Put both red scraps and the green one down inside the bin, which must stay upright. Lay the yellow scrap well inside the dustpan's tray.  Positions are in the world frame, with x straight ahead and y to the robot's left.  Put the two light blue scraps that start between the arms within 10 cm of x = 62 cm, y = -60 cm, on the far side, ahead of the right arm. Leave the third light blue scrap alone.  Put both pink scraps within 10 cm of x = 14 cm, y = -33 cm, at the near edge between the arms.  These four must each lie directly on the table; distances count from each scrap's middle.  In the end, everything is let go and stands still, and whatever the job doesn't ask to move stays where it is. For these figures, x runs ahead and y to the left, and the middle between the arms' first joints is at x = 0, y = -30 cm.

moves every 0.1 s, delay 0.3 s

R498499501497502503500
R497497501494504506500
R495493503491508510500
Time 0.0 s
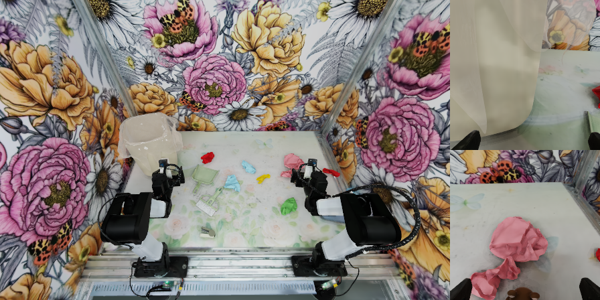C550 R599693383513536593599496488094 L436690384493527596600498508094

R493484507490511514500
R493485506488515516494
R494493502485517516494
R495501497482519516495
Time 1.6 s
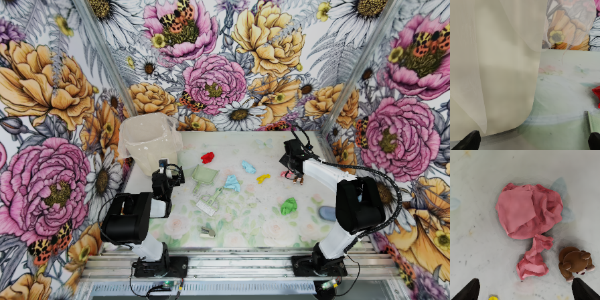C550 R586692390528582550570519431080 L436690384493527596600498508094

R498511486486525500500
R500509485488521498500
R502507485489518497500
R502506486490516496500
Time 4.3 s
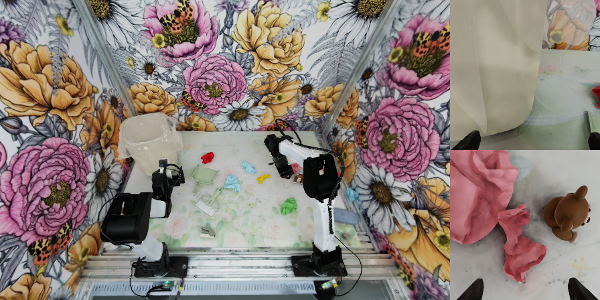C550 R583709389542591506519498402073 L436690384493527596600498508094

R505516503
R504511502501501501486
R504510500500501500486
R504508498500501500493
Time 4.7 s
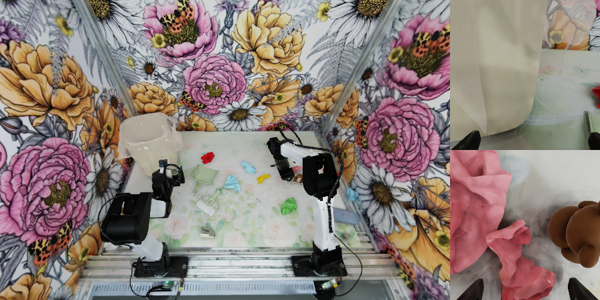C550 R586715390542591506515499401073 L436690384493527596600498508094

R503507498
R504507498
R503506498
R503505498499501500460
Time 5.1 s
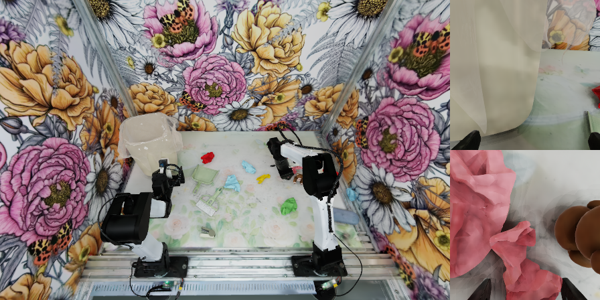C550 R586715391542591506515500401060 L436690384493527596600498508094

R502504499499501500460
R501503500500500501460
R501503499500500501467
R501503499499500501467
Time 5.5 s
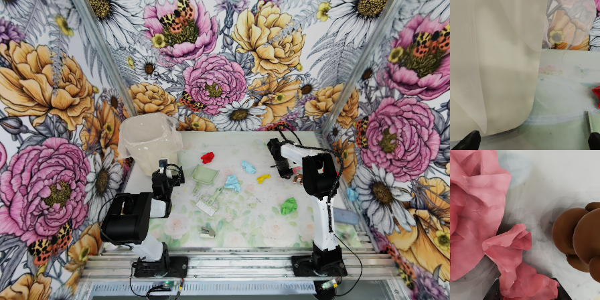C550 R586716390542591506515500401033 L436690384493527596600498508094

R501503499499500501467
R501494499
R500485499
R499466497
R496447496
R484433491
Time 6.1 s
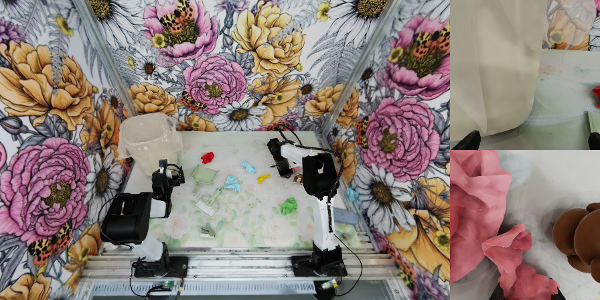C550 R587716390542591506514500401033 L436690384493527596600498508094

R475426483503499501490
R478439482
R483455486
R492471493
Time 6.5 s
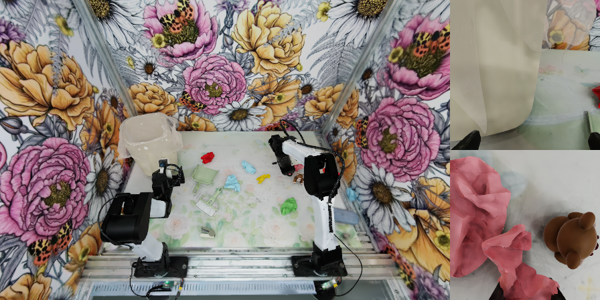C550 R587706389543590503513497401033 L436690384493527596600498508094

R496479496
R497479498
R496479499503500502490
R496480500503500502490
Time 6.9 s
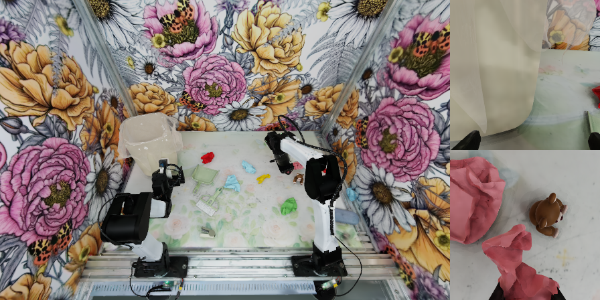C550 R582700386543590504515497401033 L436690384493527596600498508094

R496483501503500502490
R497490500
R498498499
R498503499
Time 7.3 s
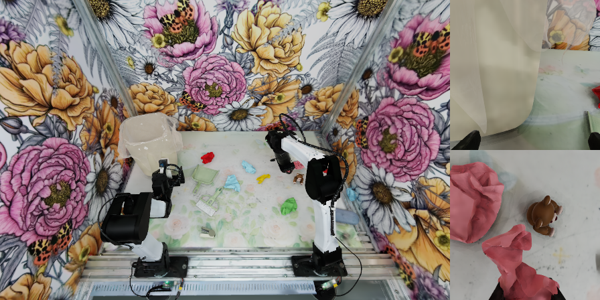C550 R582696386542590505514499401033 L436690384493527596600498508094

R499504500
R500503500
R500503501
R500503501
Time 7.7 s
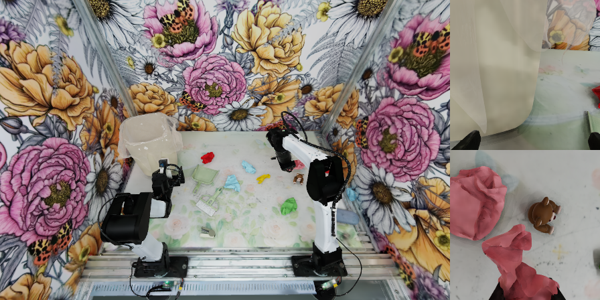C550 R582694386542591506514500401033 L436690384493527596600498508094

R500503501
R500503501
R500503501
R500503501
R489500490499495501490
R478498480499490501490
R480497480499491501490
R475490478500489503490
R475486478502488504490
R473488470500486503490
R478490476500488503490
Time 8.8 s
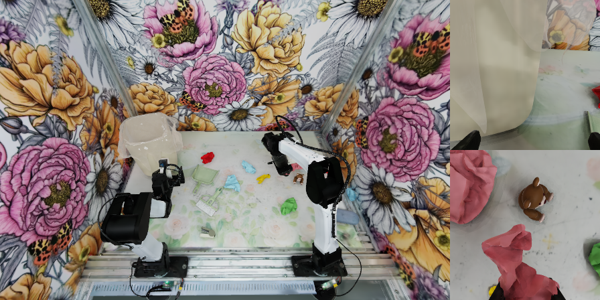C550 R575695380541591507522498402033 L436690384493527596600498508094

R475491477500487503490
R474493474500487503490
R472493469500485502490
R477493475500488502490
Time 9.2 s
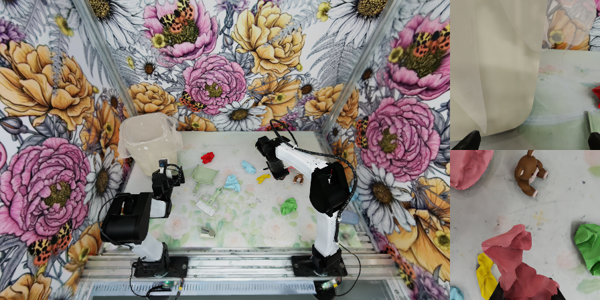C550 R567692372537592512534498406033 L436690384493527596600498508094

R476493476501487502490
R476495474500487502490
R473496468500485502490
R477495475500488502490
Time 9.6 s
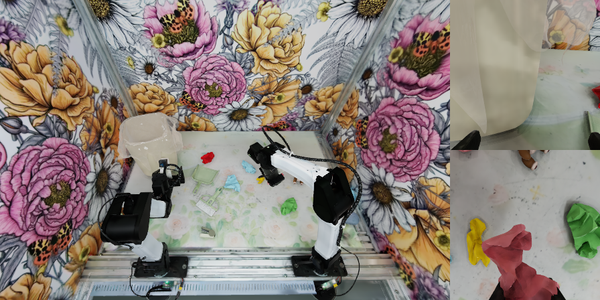C550 R558690364533593516546499411033 L436690384493527596600498508094

R477495475500488502490
R477497474500487501490
R474498468500486501490
R479498474500488501490
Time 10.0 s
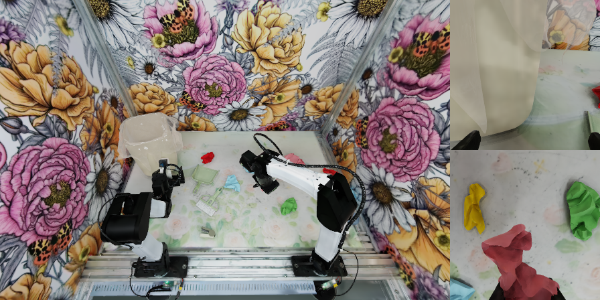C550 R550689356530593520558499418033 L436690384493527596600498508094

R479498475501489501490
R478499474501489501490
R474500469501487500490
R479500475502489501490
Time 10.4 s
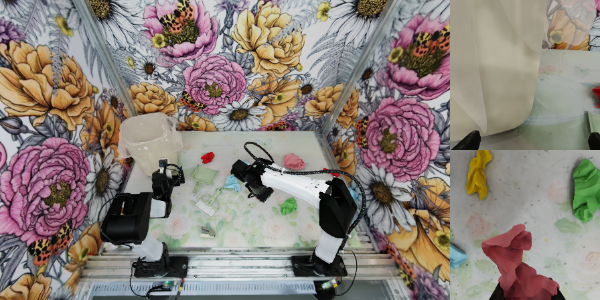C550 R542689347526593524569499427033 L436690384493527596600498508094

R480501476502490501490
R480503475502490500490
R475504472503488500490
R480504477503490500490
